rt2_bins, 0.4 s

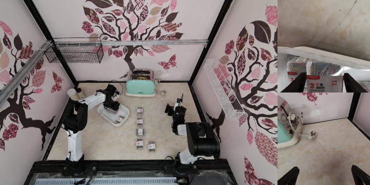R 391 -327 111, 93 -12 -35, -16 -98 -8, 93. L 426 146 46, 22 -9 -97, -41 -91 -1, 64. Camera -129 -60 899, 64 0 -77, -1 -100 -1

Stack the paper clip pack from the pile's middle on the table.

0 128 128 128 128 128 128 0 128 128 127 128 128 128 155
